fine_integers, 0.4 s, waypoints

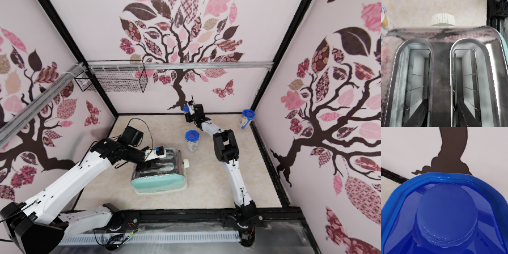R 661 -58 96, 80 40 -44, 45 -89 1, 68. L 207 102 207, 7 -58 -82, -99 -10 -1, 36. Camera -58 -58 796, 64 0 -77, -2 -100 -1
66056,-5785,9620,-24188,-5824,-15053,6829,20747,10240,20702,19743,-17864,6392,3609

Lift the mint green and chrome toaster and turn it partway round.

65593,-5479,8532,-24170,-6041,-14620,6312,19468,6951,20885,17948,-17364,6691,0
